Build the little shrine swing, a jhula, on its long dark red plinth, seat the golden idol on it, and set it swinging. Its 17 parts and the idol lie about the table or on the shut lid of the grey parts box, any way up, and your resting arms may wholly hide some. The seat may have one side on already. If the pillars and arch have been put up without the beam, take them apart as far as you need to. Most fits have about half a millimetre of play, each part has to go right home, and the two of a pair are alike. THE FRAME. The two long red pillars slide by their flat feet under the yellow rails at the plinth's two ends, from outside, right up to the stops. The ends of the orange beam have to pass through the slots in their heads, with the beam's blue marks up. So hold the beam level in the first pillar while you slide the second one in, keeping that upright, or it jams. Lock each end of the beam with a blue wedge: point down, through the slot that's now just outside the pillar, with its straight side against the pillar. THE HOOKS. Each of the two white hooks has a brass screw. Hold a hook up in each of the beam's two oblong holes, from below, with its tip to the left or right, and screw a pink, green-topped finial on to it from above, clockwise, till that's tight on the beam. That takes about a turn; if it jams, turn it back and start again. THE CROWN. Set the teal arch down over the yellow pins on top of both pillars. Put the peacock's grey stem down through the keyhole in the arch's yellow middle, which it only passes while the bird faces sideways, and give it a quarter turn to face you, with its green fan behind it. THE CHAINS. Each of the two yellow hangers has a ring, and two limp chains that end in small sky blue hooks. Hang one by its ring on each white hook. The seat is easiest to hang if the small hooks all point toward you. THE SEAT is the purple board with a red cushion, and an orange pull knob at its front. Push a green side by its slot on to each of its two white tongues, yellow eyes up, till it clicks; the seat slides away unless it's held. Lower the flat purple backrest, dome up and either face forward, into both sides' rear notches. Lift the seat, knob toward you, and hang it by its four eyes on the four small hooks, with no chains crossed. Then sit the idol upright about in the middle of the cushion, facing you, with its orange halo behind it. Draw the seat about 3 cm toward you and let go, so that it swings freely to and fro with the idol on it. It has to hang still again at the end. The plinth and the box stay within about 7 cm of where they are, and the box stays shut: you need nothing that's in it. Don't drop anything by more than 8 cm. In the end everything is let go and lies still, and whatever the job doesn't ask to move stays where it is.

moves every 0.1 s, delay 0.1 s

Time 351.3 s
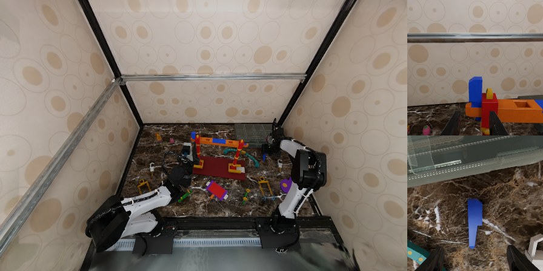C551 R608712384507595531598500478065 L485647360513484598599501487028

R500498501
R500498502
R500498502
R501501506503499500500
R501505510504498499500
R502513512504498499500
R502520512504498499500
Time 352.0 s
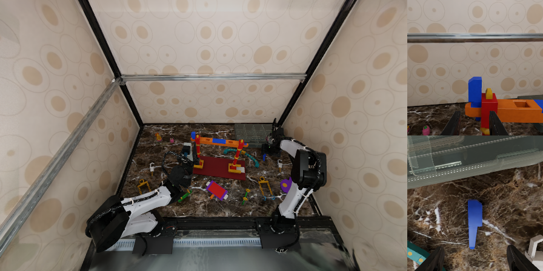C551 R608712386507594533598500478065 L486647360514484598599501486028

R501520509
R501519506
R501516507
R501515506501499500500
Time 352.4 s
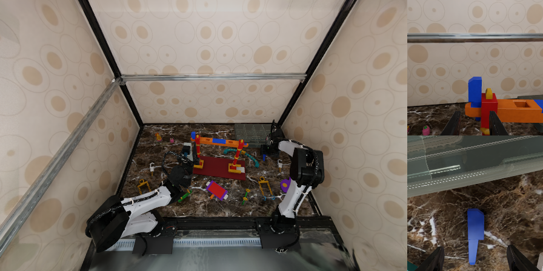C551 R609718388508594534598500478065 L486647360514484598599501486028

R501516504
R501515503
R501513504
R501512504
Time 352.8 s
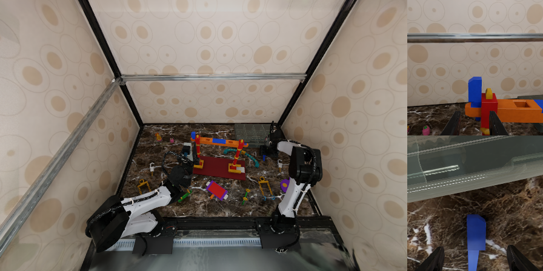C551 R609721389507594534598500478065 L486647360514484598599501486028

R501512502
R501511500500499500500
R501509499
R501508499
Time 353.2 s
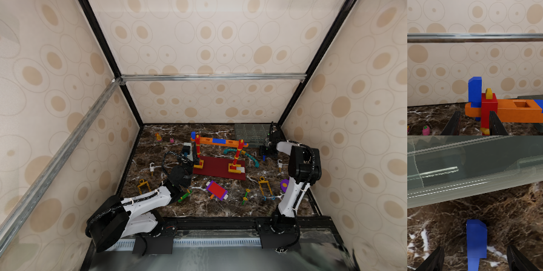C551 R609722389507594534598500478065 L486647360514484598599501486028

R501507499
R501507499
R501507499
R501507499
R501506499
